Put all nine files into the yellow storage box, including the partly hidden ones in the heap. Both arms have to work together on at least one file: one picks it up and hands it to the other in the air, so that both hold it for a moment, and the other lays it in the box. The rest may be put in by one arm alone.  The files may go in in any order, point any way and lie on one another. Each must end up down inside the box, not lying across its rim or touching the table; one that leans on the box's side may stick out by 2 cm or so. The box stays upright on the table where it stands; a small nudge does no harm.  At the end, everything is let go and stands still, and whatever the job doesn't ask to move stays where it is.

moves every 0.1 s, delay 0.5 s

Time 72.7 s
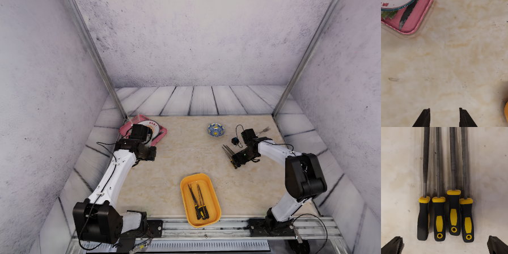C549 R574717368488598516587503548085 L449678353504590543599501489028

R497509502
R497510502
R497511501
R497509500
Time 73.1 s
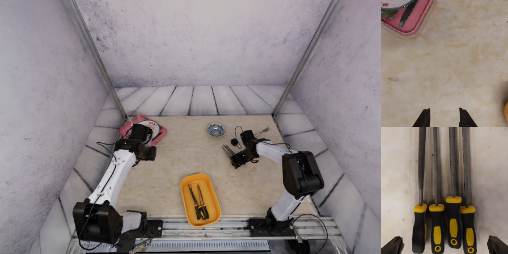C549 R574720369488598517587502549085 L449678353504590543599501489028

R497505500
R498503499
R498502499
R498502498
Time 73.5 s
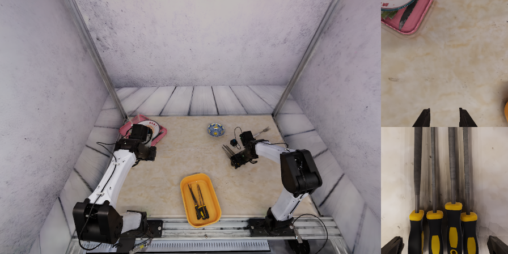C549 R573723370488598517587502549085 L449678353504590543599501489028

R498502498
R499502498
R499501498
hold
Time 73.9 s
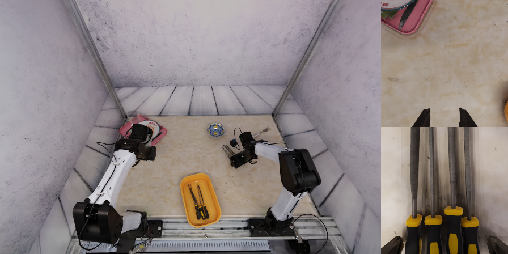C549 R573724370488598518587502549085 L449678353504590543599501489028

hold
hold
hold
R499500500500500500460
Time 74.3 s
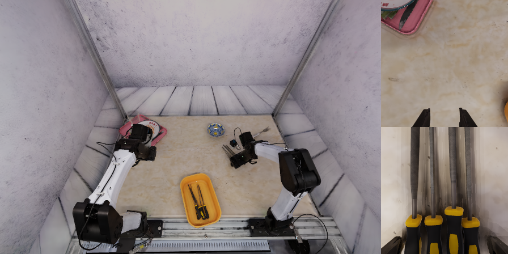C549 R573724370488598518587502549085 L449678353504590543599501489028

R500500500500500500460
R500500500500500500460
R500500500500500500460
R500500500500500500460
R500500500500500500460
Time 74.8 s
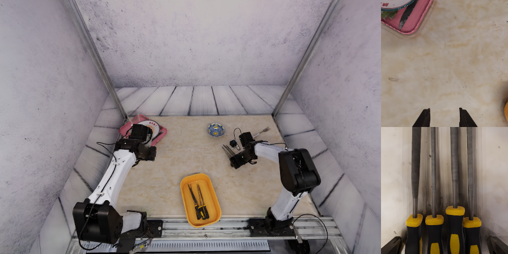C549 R573725370488598518587502549076 L449678353504590543599501489028

R500490500
R500481500
R500467500
R499454501
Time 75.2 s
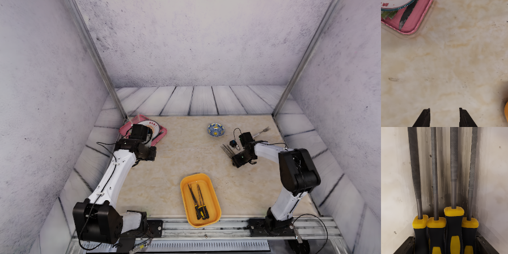C549 R573725370488598518587502550057 L449678353504590543599501489028

R498444504503500501490
R498442503504500501490
R500458500
R501475497
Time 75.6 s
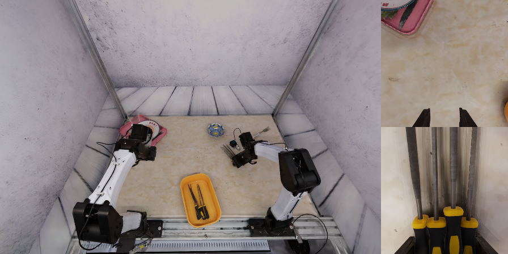C549 R573724369488598515587502550056 L449678353504590543599501489028

R501486496
R500488498
R500487502
R500487503503501501490
